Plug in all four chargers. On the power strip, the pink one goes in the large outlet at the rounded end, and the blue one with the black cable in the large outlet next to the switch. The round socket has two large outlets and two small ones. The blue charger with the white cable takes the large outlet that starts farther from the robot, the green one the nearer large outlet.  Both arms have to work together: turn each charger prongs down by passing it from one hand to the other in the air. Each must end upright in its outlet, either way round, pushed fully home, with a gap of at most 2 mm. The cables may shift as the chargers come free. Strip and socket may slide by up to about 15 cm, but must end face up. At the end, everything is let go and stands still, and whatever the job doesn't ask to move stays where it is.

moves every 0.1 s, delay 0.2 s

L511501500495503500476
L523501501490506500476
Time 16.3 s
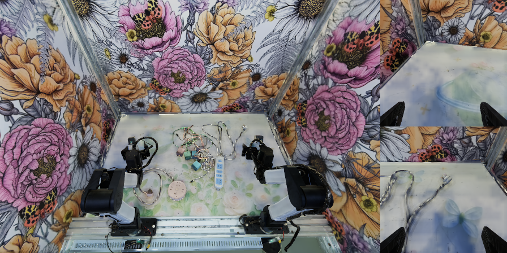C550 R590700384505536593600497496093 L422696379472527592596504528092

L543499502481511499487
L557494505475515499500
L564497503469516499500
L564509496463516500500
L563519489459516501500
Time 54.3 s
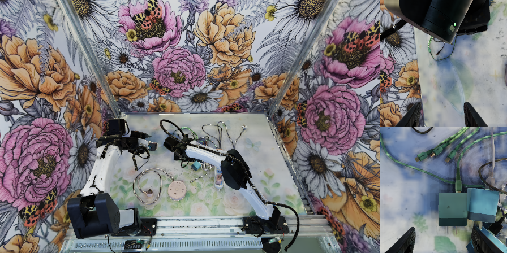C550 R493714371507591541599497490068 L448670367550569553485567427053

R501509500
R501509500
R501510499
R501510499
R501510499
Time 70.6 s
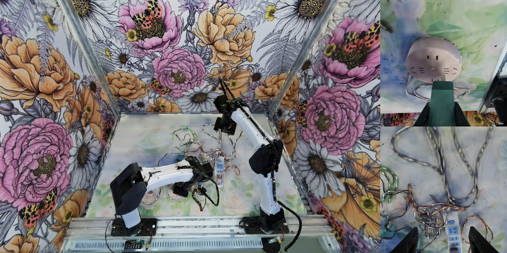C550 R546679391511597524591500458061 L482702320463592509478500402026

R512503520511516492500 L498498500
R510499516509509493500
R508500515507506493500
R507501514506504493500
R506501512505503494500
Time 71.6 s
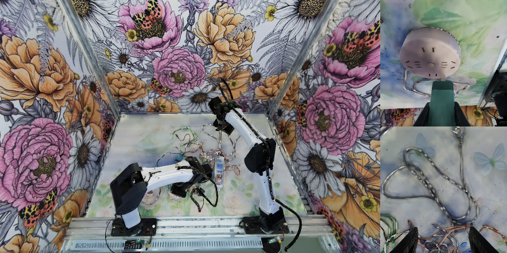C550 R550682398527591532577499437061 L481701320460591509478500402026

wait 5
L503502499501499498490
L504505498502499497490
L506507497502499496490
L506508496503498496490
L504509496502498497490
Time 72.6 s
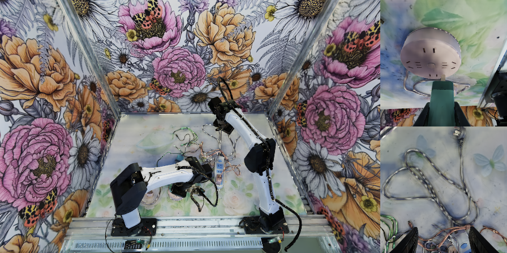C550 R550682398528591532578499437061 L481701320461592509478500402026

L503509496502499497490
L502507497
L502505497
L502503497
L502503497
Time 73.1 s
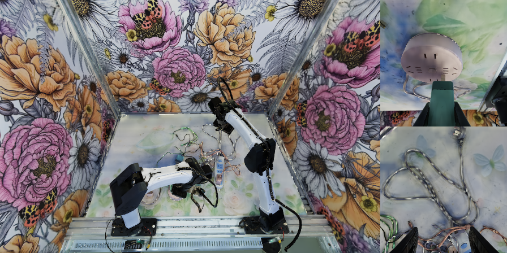C550 R550682398528591532578499437061 L482703320462592510479502402026

L501503496
L501503497
L501502498
hold
hold
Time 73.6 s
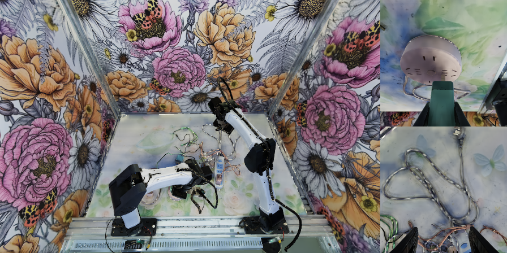C550 R550682398527591532578499437061 L482704319464592511479503402026

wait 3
L501500499
L502500499
L502500499
hold
hold
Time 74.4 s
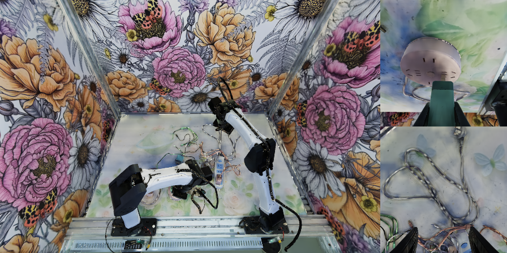C550 R550682398527591532578499437061 L482704319464593511479504402026

hold
L500502500499499502490
L500504500498499503490
L500506500498500504490
L499506500498500504490
L499505500498500503490
L500504500498500503490
L500504500499500503490
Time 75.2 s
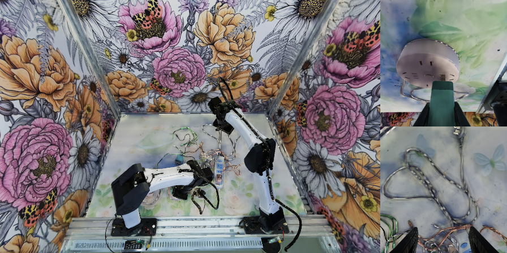C550 R550682398527591532578499437061 L482706318462592510480502402026

L500504501499500503490
L500502501
hold
hold
hold
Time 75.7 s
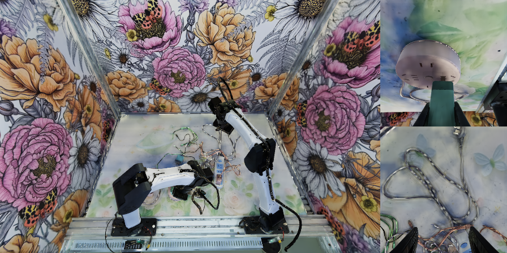C550 R550682398527591532578499437061 L482706318461592509480501402026

hold
hold
hold
hold
L499502500500500500507
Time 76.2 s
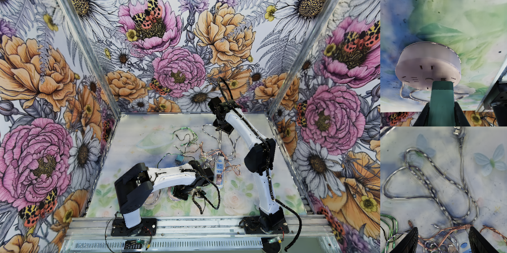C550 R550682398527591532578499437061 L482707318460591509480500402026

L498504499
L501510498499500499500
L503514498498499498500
L503515498
L504516497498499497500
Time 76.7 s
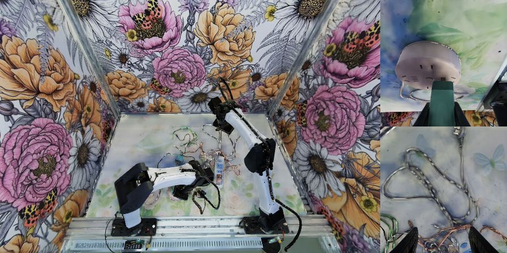C550 R550682398527591532578499437061 L483707318460591508480500402026

L504516496498499497500
L506518496498499496500
L506519497498499496500
L507521496497499495500
L509523495497499495500
L509524495496498495500
L509523495496498495500
L508521495497498495500
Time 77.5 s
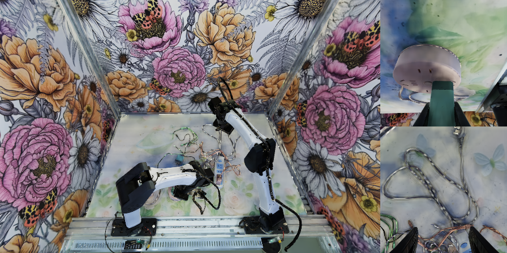C550 R550682398527591532578499437061 L483709318460591508480500402026

L507518495497499495500
L507518495497499495500
L506518495497499495500
L506518496497499495500
L506518496497499495500
L506518495497499495500
L507518495497499495500
L507518495497499495500
L506518496497499495500
L506518495497499495500
L504512497498499497508
L502505498499500499500
L501503499
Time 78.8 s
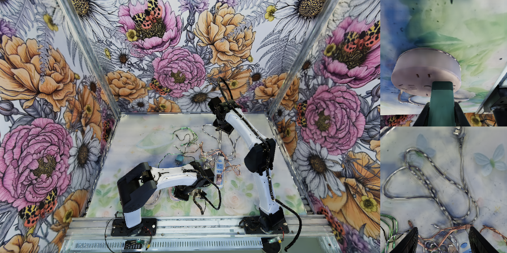C550 R550682398527591532578499437061 L483709318460591507480499402026

L501500500500500499500
L501501500500500499518
L501501500500500499518
L501501499500500499511
hold
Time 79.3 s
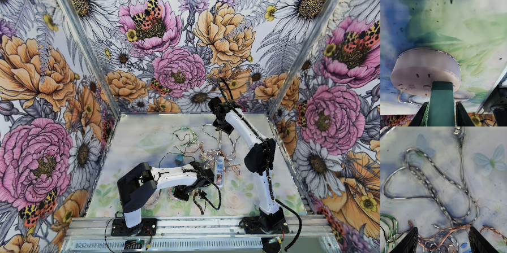C550 R550682398527591532578499437061 L483709318460591507480499402043

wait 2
L505495499
L508489498
L516477496
L520470495
R492504495501498499500 L517467495499499501509
R483507489501496499500 L510468495499499502509
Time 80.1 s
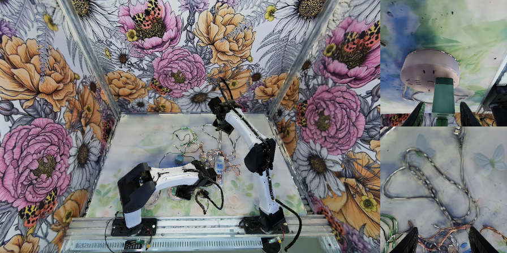C550 R550682398527591532578499437061 L489704318463592509479501402043

R473511482502494499500 L494467501501499500505
R467505480505493500500 L483465507503500498500
R467496481508494501500 L477462513506501495500
R468492484510495502500 L473458520509502492500
R471493485510496501500 L470460525511503491500
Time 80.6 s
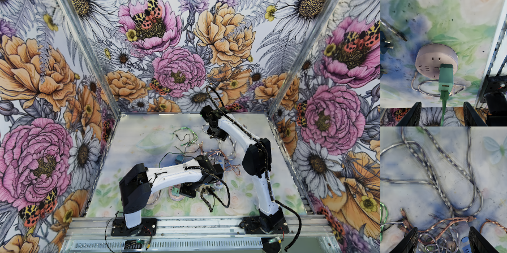C550 R539691390527592529583493445061 L490692319465593510480504402052

R472497484509496501500 L469465527511505491500
R482494490508498501500 L476478520508505495500
R482494490508498501500 L475483520509506495500
R480494489509498501500 L475485523510506494500
R476497485509496501500 L470481528512505492500
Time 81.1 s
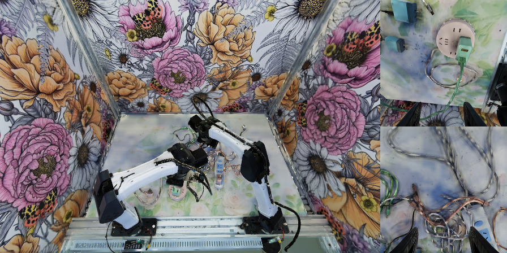C550 R527695382524591535588495453061 L480678326477595521481517403052

R480494487508497501500 L480482524511505492500
R479494488508497501500 L482484525512506492500
R479493489508498501500 L480486528512507492500
R476498486508497500500 L474484533514506490500
R483499488506498500500 L483485527512506490500
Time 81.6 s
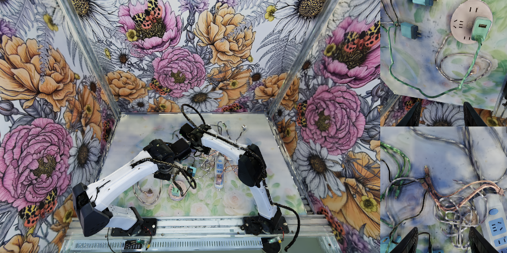C550 R516698376522589540591496459061 L468672332486594530481527406052

R482504487505497499500 L487484527513508489500
R481508487505497499500 L487485529513509489500
R477512485505496498500 L480483534515508487500
R483513489504498497500 L489484528514508489500
R480517490504498497500 L491482530515510489500
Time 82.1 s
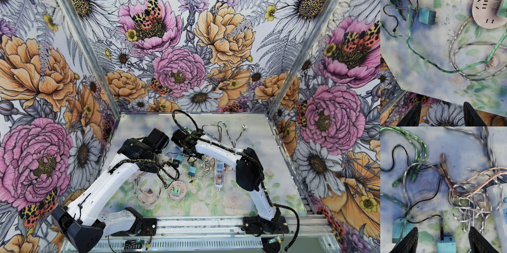C550 R506698369517587545594500466061 L455667341495591540486539409052

R478517494504499498500 L490482532515511488500
R471515494505498499500 L480479538517508486500
R477508497505499500500 L489481531516509489500
R476510500505499500500 L492478531518511489500
R475512505505501500500 L490476533519512488500
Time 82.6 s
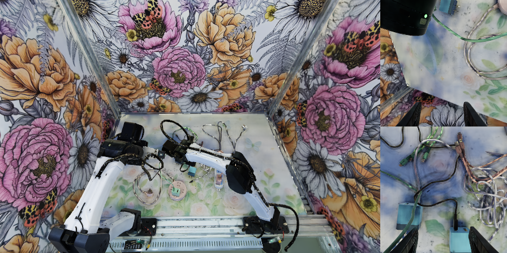C550 R495706363516587546596497472061 L444663348506587549492550414052

R473516507505501500500 L481474536520509487500
R482515504503501498500 L488477533519510490500
R494509500502501497500 L494476531519511492500
R502500501503502497500 L495474529519510493500
R505496503503502498500 L492474528518508494500
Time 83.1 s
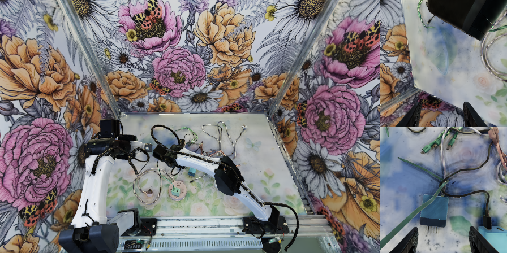C550 R485713363514586548596499474061 L437660355519580557495559419052

R504496504503502498500 L491474527517507495500
R504496503503501499500 L494473525517507496500
R504496503503501499500 L495473522517506497500
R504498503502501499500 L496474520516506498500
R503499502 L495475519515505498500
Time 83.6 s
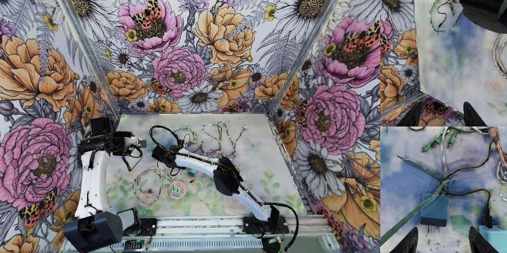C550 R485712363515586549596498473061 L432658360527574562498564423052

R503499501 L494476520515505498500
R502500500 L494476519515504499500
L496477517514504500500
R500498500 L498477515513504500500
R499497501 L498478514512504501500
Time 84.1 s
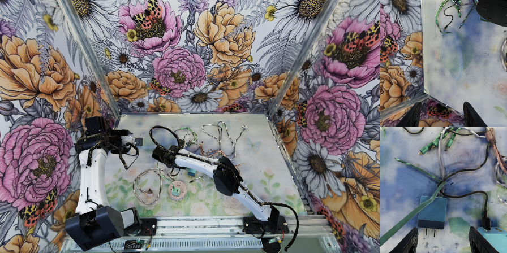C550 R486713364517585550596497472061 L430657362530571564500567426052

R499497501 L498480513512503501500
R499496501 L498481512511503501500
R499497501 L498481512511503501500
R499497500 L499483510510503502500
R499497500 L499487508508502502500
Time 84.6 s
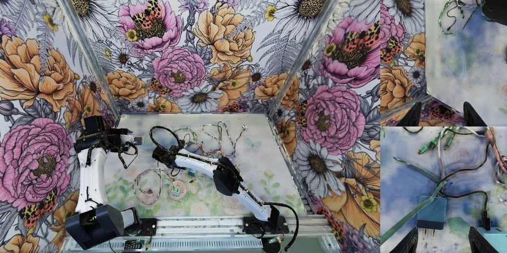C550 R486713364517585550596497472061 L430655364532568566499570429052

R499497500 L499492505505501501500
R499497500 L499496503
R499497500 L500498501
R499497500
R500497500
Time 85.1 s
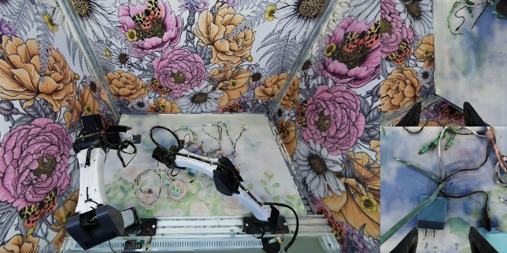C550 R486713364517585550596497472061 L430652366532563570497575434052

R499497500
R499497500
R499498500
R500498500
R500498500
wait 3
L499502499
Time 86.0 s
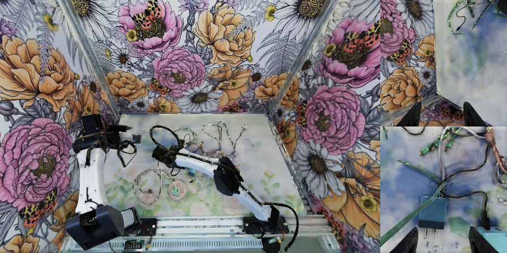C550 R486712364516585550596498472061 L430651366532563571497575434052

L499502499
L499502499
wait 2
R491506502
R484511504
R484512504
R495528503498500496500
R505537501497500493500
R506537503497500494500
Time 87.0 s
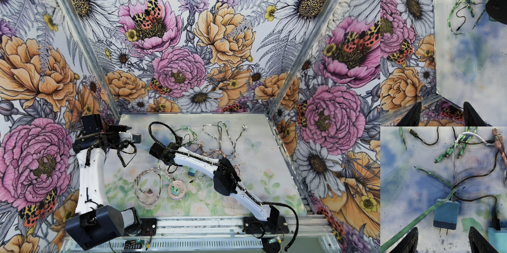C550 R481708366512584553596504472061 L430651366532563571497575434052

R506537504497500494500
R504536504498500495500
R504534504498500495500
R505534505498500495500
R506534507498500495500
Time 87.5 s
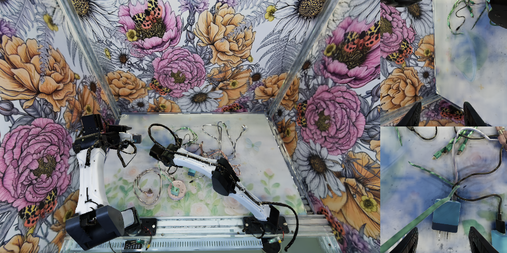C550 R481712366513584552596503472061 L430652366532563570497575434052

R507536508497500495500
R508535507497500494500
R507533505497500494500
R506530502497500495500
R504528501498499495500
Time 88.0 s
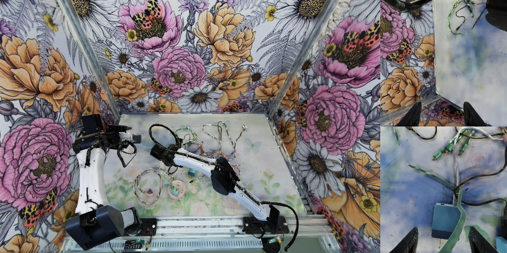C550 R482714368513584552596502472061 L430652366532563570497575434052

R504526501498499496500
R504526500498499495500
R504523500498500496500
R503516501498500497500
R502506501
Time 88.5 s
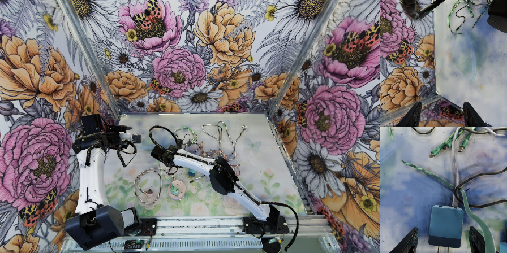C550 R482720368515585551596499472061 L430652366532563570497575434052

R501498501
R500496501
R499496500
R499496500
R499496500
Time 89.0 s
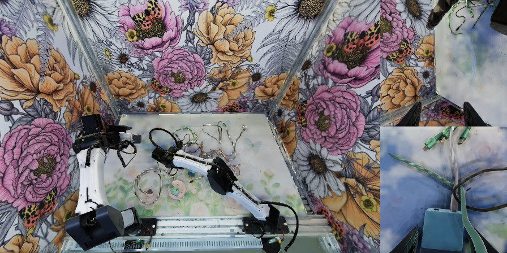C550 R483722369517585550596497472061 L430652366532564570497575434052

R499496500
R499496500
R499496500
R499497500
R499497500
R499497500
R499497500
R499497500
R499497500
R500498500
R500498499
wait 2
R500499500500500500460
R500499500500500500460
R500499500500500500460
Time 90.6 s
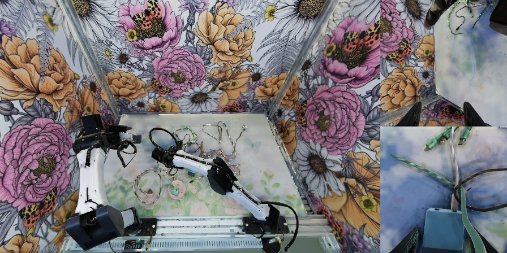C550 R483722369517585550596498472042 L430652366532564570497575434052

R500498500500500500460
R500499500500500500460
R500499500500500500460
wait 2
R501493491499497501490
R503488482498494501490
R509474469495487501490
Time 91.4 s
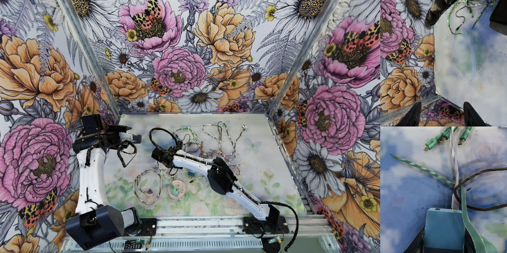C550 R483722368517585550596497472041 L430652366532564570497575434052

R510462462493482502490
R510450463489476503490
R509445468487472504490
R512446474485469502490
R519450473483467499490
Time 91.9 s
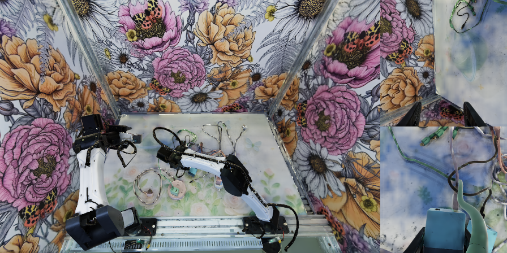C550 R489705357505590543600498492041 L430652366532564570497575434052

R522461480486466504490 L511499496499505500500
R521469483490465510490 L522498492498509499500
R516477487494466518490 L542496484497517498500
R505481492498466525490 L558493478496524497500
R495483497500466530490 L568489473496528496500
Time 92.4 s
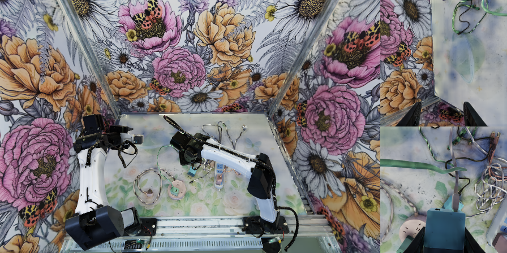C550 R501686350485595526596508528041 L434653364536566566494573432052

R490483499501466533490 L571485471497529495500
R488479500503466535490 L570485470496530495500
R487476499503465537490 L570485469496529494500
R488472497504464538490 L568486470495529494500
R489470495504464539490 L568489472493529494500
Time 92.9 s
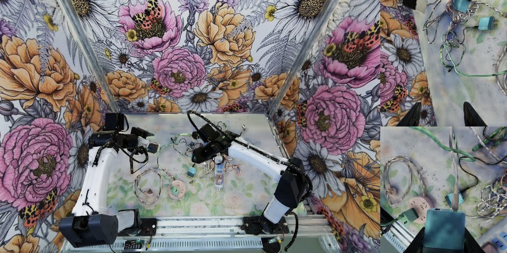C550 R508681350449585511575538554041 L462651354559568544470569434052

R491470492505464539490 L568493475493528494500
R493469490504464540490 L568495476493527494500
R495468488504463540490 L563509487494520495500
R497470488503463540490 L559520499496513495500
R494479489501471531490 L539516507498505495500
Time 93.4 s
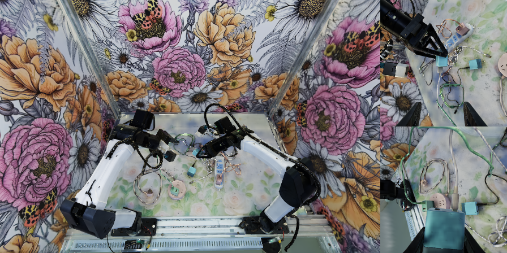C550 R510672351420560489534559573041 L489651344572568513449565444052

R492482488501480524490 L522510508499501496500
R492485487501488517490 L509499509500499497500
R492486490500492514490 L505497507
R492489493499494511490 L504498505
R493490494499495510490 L504498504
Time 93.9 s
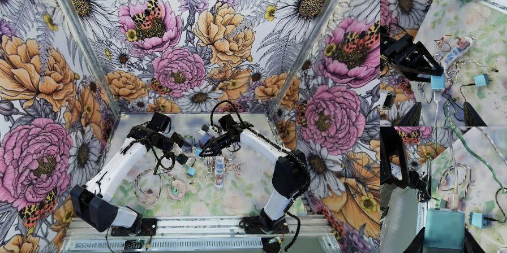C550 R511670350415545474508562578041 L498656345574566509448565445052

R493492495498496508490 L504498503
R494495497498497507490 L503497502
R495497498498497505490 L502496501
R497500499499498503490 L501495501
R498502500 L501495500
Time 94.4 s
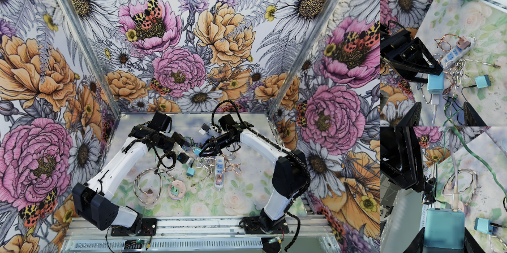C550 R510667348412537470500562579041 L498657346574566509448565444052

L501497499
L501499498
hold
hold
L507507504499501496500
